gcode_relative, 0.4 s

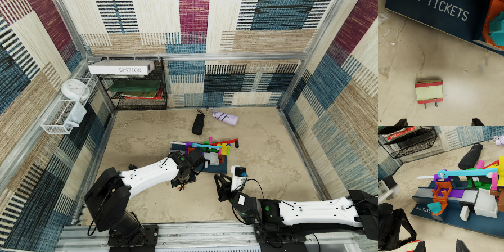R 181 -57 168, 87 43 -26, 30 -86 -42, 29. L 210 98 77, 21 1 -98, 24 -97 4, 56. Camera -109 69 863, 63 0 -78, -2 -100 -1

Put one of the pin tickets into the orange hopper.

T1 G91 G1 X0.0 Y0.0 Z0.0 A0.0 B0.0 C0.0 S29.0
T2 G91 G1 X0.4 Y0.0 Z-0.2 A-0.1 B-0.2 C0.1 S56.3
